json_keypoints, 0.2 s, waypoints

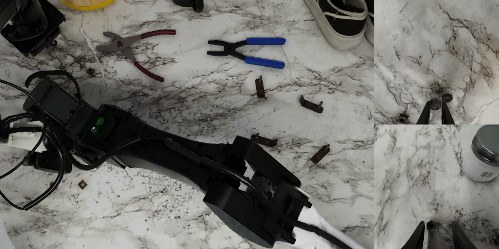R 250 312 29, -3 76 -65, 100 5 1, 34. L 478 311 26, 13 8 -99, 75 -65 5, 14. Camera -1 9 858, 35 2 -94, 1 -100 -1
{"right": {"points": [253.9, 221.0, 107.4, 223.0, 310.3, 28.5, 277.3, 313.2, 29.2]}, "left": {"points": [463.1, 301.7, 144.5, 491.0, 300.0, 26.6, 465.6, 322.0, 25.1]}}

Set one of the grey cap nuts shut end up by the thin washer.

{"right": {"points": [250.3, 224.1, 97.9, 217.1, 311.0, 17.1, 272.9, 314.4, 17.3]}, "left": {"points": [458.8, 305.5, 136.4, 475.9, 309.5, 17.2, 460.6, 322.4, 17.2]}}
